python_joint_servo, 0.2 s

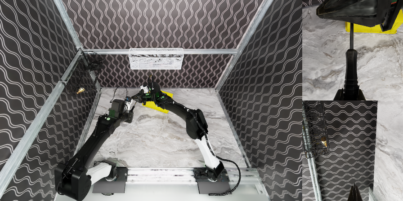R joints 40 136 119 -2 -39 78, 439 193 229, 17 95 -25, -4 -24 -97, 0. L joints -17 65 55 -35 2 1, 318 199 216, 66 -24 -71, -32 -95 2, 16. Camera -125 58 902, 62 1 -78, 1 -100 0
right.servo_j([0.691, 2.373, 2.069, -0.029, -0.684, 1.353])
right.gripper.move(0.000)
left.servo_j([-0.299, 1.139, 0.968, -0.613, 0.038, 0.012])
left.gripper.move(0.016)

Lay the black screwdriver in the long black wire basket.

right.servo_j([0.690, 2.380, 2.060, -0.041, -0.686, 1.355])
left.servo_j([-0.296, 1.126, 1.002, -0.466, 0.030, 0.011])
left.gripper.move(0.009)
